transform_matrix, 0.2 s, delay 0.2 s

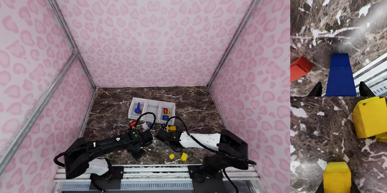R 186 -78 27, 37 5 -93, 27 -96 5, 31. L 96 127 67, -2 3 -100, -71 -70 -1, 53. Camera -116 58 889, 64 1 -77, -1 -100 -1
right matrix: 0.891 0.267 0.368 0.186 0.266 -0.962 0.055 -0.078 0.369 0.049 -0.928 0.027; gripper: 0.031
left matrix: 0.702 -0.712 -0.023 0.096 -0.711 -0.702 0.033 0.127 -0.040 -0.007 -0.999 0.067; gripper: 0.053

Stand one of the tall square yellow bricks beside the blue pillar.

right matrix: 0.598 0.597 0.535 0.188 0.492 -0.800 0.344 -0.037 0.633 0.058 -0.772 0.107; gripper: 0.000
left matrix: 0.719 -0.693 -0.059 0.110 -0.695 -0.715 -0.072 0.117 0.008 0.093 -0.996 0.117
